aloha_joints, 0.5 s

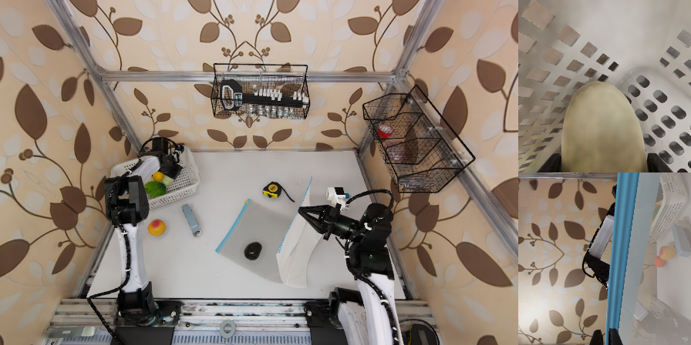R joints -9 38 33 -1 -73 84, 208 -176 314, 44 90 -3, -1 -3 -100, 4. L joints 5 139 113 -35 -2 30, 581 357 37, 48 8 -87, -37 -89 -28, 54. Camera -114 -57 882, 63 1 -78, 0 -100 -1
[0.080, 2.427, 1.969, -0.614, -0.037, 0.528, 0.58, -0.153, 0.670, 0.581, -0.012, -1.268, 1.471, 0.04]

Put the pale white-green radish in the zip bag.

[0.080, 2.427, 1.969, -0.613, -0.037, 0.528, 0.43, -0.153, 0.670, 0.581, -0.012, -1.268, 1.471, 0.01]
